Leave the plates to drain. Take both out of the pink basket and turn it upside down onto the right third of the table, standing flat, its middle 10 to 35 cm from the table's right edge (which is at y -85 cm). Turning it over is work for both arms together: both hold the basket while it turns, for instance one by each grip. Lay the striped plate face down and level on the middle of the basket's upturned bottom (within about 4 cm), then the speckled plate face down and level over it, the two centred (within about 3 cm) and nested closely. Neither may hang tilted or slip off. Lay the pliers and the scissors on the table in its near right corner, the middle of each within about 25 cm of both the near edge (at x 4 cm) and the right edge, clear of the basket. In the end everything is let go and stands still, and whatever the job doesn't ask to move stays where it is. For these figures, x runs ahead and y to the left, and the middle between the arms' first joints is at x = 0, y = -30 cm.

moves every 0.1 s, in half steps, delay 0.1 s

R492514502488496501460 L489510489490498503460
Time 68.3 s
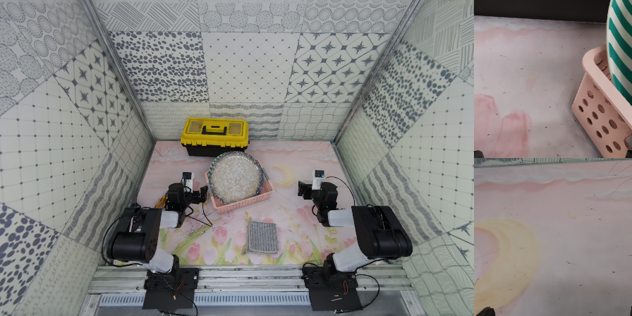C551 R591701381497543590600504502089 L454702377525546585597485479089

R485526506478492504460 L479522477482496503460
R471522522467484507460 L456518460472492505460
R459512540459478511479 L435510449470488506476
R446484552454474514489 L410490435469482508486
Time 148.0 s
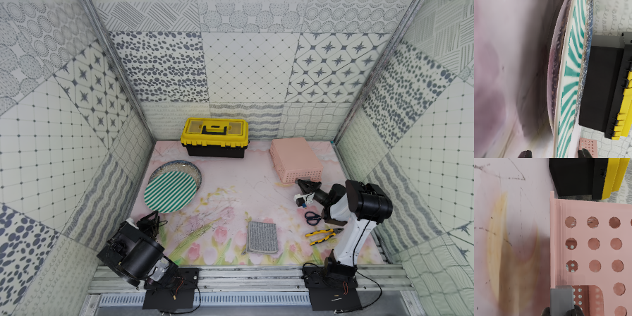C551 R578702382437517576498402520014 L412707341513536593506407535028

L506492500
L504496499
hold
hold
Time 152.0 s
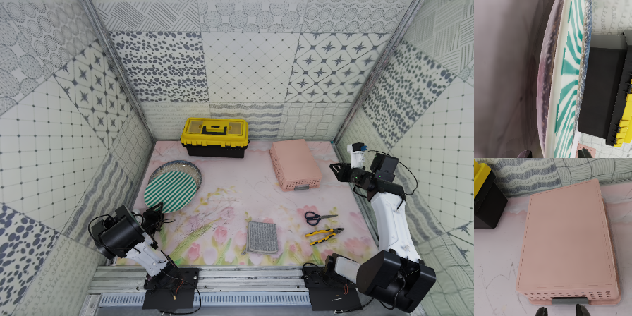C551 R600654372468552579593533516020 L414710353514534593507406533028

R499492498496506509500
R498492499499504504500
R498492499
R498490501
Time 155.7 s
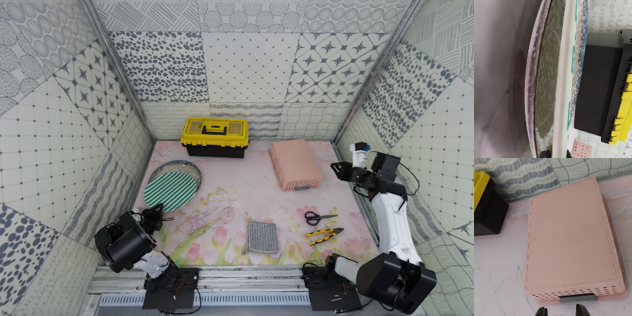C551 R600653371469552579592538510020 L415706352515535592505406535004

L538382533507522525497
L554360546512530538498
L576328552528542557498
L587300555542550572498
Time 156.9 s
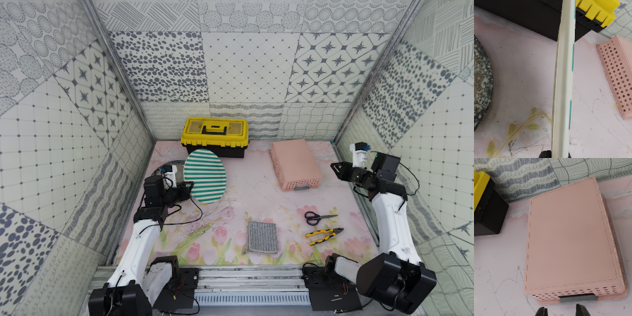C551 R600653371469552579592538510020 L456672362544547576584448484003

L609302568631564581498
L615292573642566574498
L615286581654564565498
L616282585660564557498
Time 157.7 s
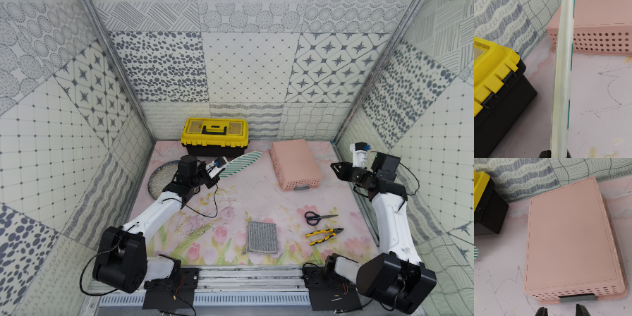C551 R600653371469552579592538510020 L491664377566536566550545426003

L628314555668558524498
L629316548661556515498
L629318550649552500498
L628322553636548489498
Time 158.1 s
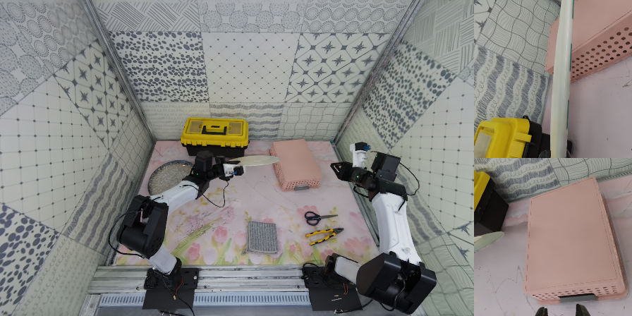C551 R600653371469552579592538510020 L507666385577526559518579441003

L629322563620546476498
L628326569607544467498
L628340567599544461498
L626358560594544458498
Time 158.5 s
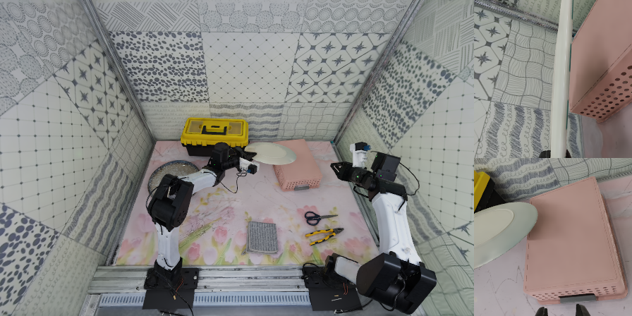C551 R600653371469552579592538510020 L529667399588512546503595469003

L616388539591542459498
L610412523587542460498
L587434502581536462498
L572446489575532463498
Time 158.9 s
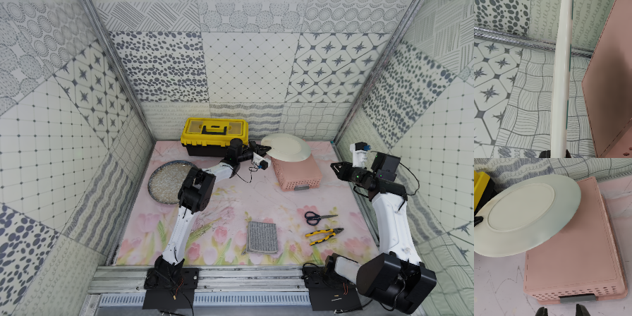C551 R600653371469552579592538510020 L547675412595498532507599485003

L544446478567524465498
L528440474564518466498
L514428474558514468498
L508432475549512473498
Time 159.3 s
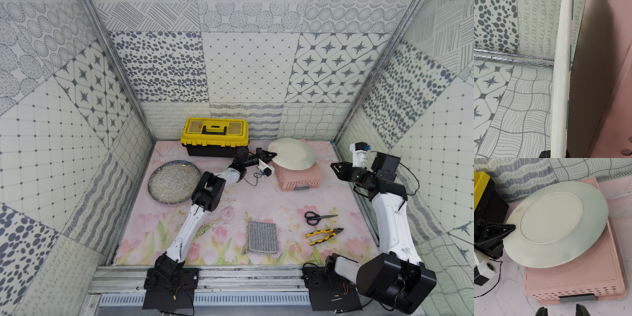C551 R600653371469552579592538510020 L555688413597493524509599493003

L507444473537512478498
L507456473530512482498
L507466473523514484498
L510476475515514488498
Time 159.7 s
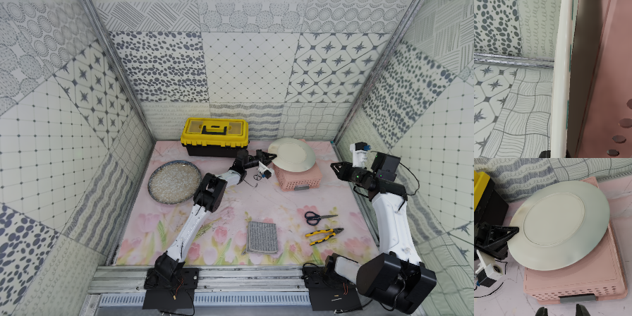C551 R600653371469552579592538510020 L556691413597489524511599499003

L510484475512514491498
L510490475508514492498
L510490475508514492498
L510488475506514492498
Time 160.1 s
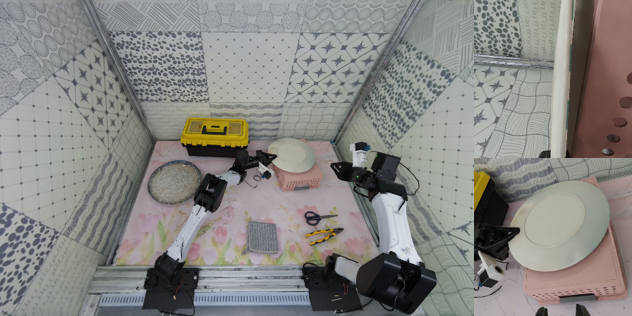C551 R600653371469552579592538510020 L556692413597489523511599500003

L510488475506514492498
L510488475506514490498
L510488475506514490498
L510488475506514490498
L508486475504514493498
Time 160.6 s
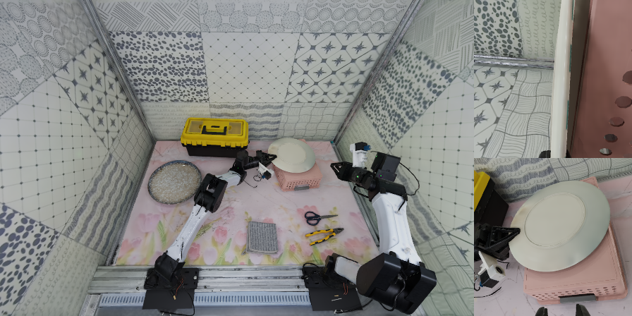C551 R600653371469552579592538510020 L556692413597488523512599501003

L508484475504514493498
L509482479505512495498
L507484486505508495498
L504484493505502497498
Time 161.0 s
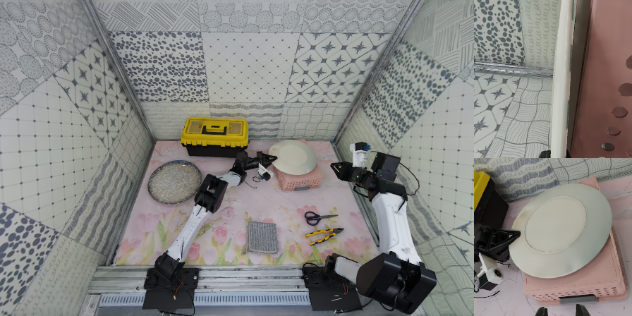C551 R600653371469552579592538510020 L556692411597487518514599500003

L501484498
L501486502506498498498
L498486507506496498498
L494486510506494498498
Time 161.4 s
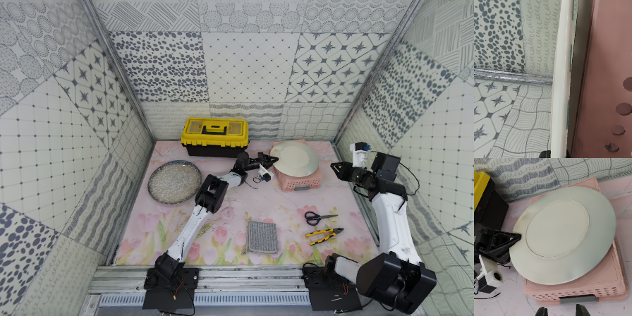C551 R600653371469552579592538510020 L558692409598486515514599499003

L493486512506494498498
L492486510506494498498
L494486510506494498498
L494488510506496498498
L494488508506496498498
L494492508503496505540
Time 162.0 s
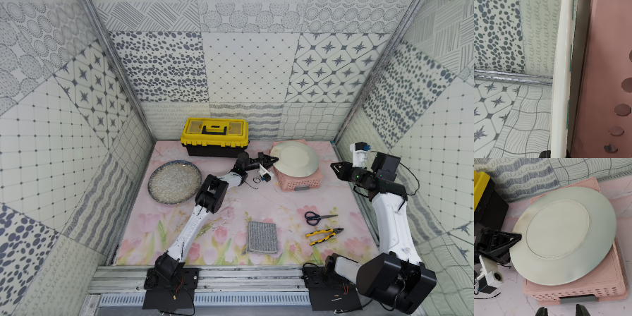C551 R600653371469552579592538510020 L558692409598486515514599499003

L494496508501496512540
L496502507498496517529
L495500505497498521500
L491484505500500516500
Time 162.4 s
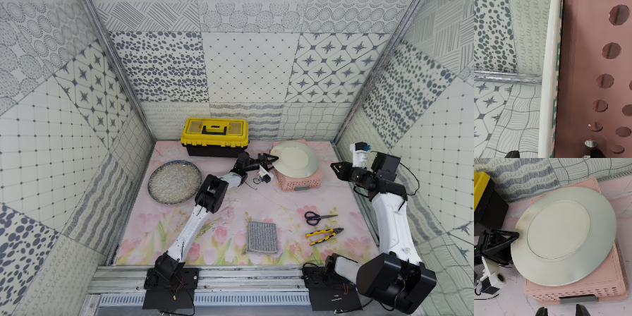C551 R600653371469552579592538510020 L558696409598492516509600499044

L484476500503500512500
L470478496502500508500
L459482494500500506500
L435470499485494506500
